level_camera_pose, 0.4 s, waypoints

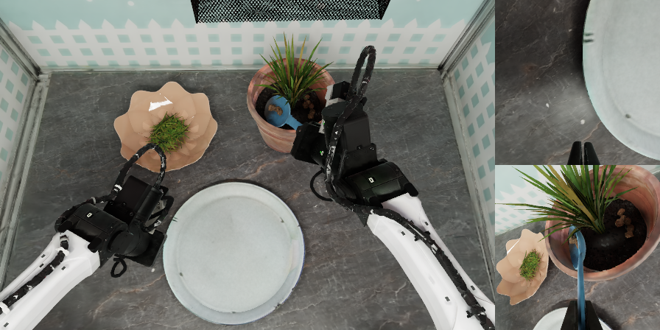R 103 677 368, -30 63 71, 89 46 -3, 4. L -214 818 178, 5 99 12, 93 0 -38, 0. Camera 916, -1 91 40, 100 1 0
R526669342470563571589546497004 L446704295505599512593500462000

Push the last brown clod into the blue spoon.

R525667342473557577596520519000
